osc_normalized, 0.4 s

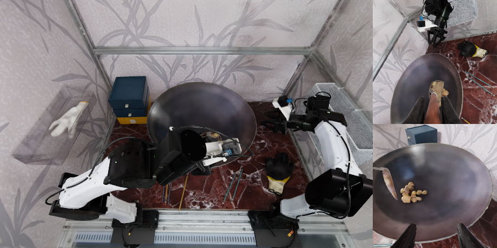R 350 -263 300, 48 76 -44, 84 -54 -1, 50. L 123 -6 467, 58 -69 -44, -77 -29 -56, 19. Camera -117 70 881, 60 1 -80, 1 -100 -1

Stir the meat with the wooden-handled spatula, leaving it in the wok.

[0.000, 0.000, 0.000, 0.000, 0.000, 0.000, -0.14, -0.145, -0.182, -0.153, 0.040, 0.007, 0.000, 1.00]
